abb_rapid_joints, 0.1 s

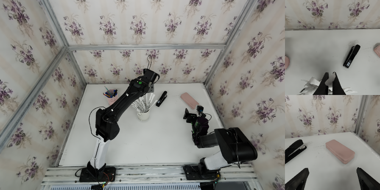R joints 3 89 12 66 11 4, 364 -314 118, 98 -13 -17, -14 -99 -4, 84. L joints -37 124 128 -52 -20 -27, 482 12 242, 70 -10 -70, -7 -99 7, 6. Camera -126 51 877, 65 -1 -76, -2 -100 0
T_ROB_R: MoveAbsJ [2.9,89.2,12.1,66.2,11.1,3.9], vmax, fine, tool0;
T_ROB_R: g_MoveTo 83.8;
T_ROB_L: MoveAbsJ [-37.2,124.2,127.6,-52.0,-20.2,-27.4], vmax, fine, tool0;
T_ROB_L: g_MoveTo 5.8;

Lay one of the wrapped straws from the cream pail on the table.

T_ROB_L: MoveAbsJ [-41.1,112.7,118.5,-47.3,-29.2,-24.5], vmax, fine, tool0;
T_ROB_L: g_MoveTo 2.7;
